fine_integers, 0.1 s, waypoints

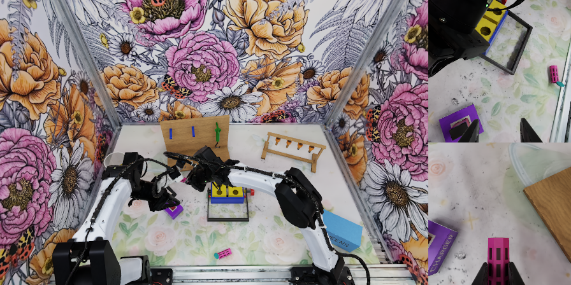R 342 163 84, 24 65 -72, 94 -34 1, 19. L 220 199 164, 11 -68 -73, -89 -39 22, 38. Camera -134 67 880, 65 -1 -76, -1 -100 0
34230,16333,8406,-21002,-14861,-8596,1908,22043,19862,16379,21408,-12707,6396,3788

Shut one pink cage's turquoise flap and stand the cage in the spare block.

34562,15850,16154,-19219,-14656,-10787,792,21724,20037,17378,21847,-11493,6052,3800
